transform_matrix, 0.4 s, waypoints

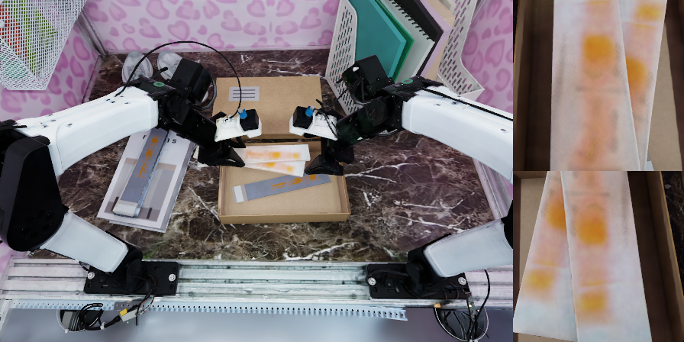R 248 -86 138, 4 64 -77, 100 -5 1, 89. L 247 70 132, -1 -63 -78, -100 0 2, 44. Camera -119 1 713, 49 5 -87, 2 -100 -4
right matrix: 0.034 0.999 0.040 0.248 0.769 -0.052 0.637 -0.086 0.639 0.008 -0.770 0.138; gripper: 0.089
left matrix: 0.010 -1.000 -0.014 0.247 -0.777 0.001 -0.630 0.070 0.630 0.017 -0.777 0.132; gripper: 0.044

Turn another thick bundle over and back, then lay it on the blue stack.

right matrix: 0.009 1.000 -0.002 0.248 0.770 -0.005 0.638 -0.069 0.638 -0.007 -0.770 0.134
left matrix: -0.002 -1.000 -0.007 0.248 -0.763 0.006 -0.646 0.068 0.646 0.004 -0.763 0.139; gripper: 0.040
